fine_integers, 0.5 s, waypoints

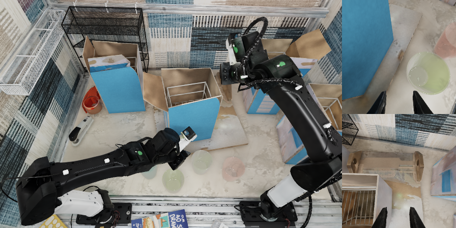R 383 -148 344, 72 12 -69, 15 -99 -1, 29. L 190 1 133, 41 -60 -69, -83 -56 -1, 36. Camera -138 40 861, 56 1 -83, -1 -100 -2
38275,-14839,34423,-28149,-2122,-12117,2856,19003,136,13338,22907,-12242,9833,3624

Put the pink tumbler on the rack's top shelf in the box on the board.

37291,-11684,34745,-28457,-2357,-11427,2808,17743,-17452,12136,19774,-17728,6337,3596
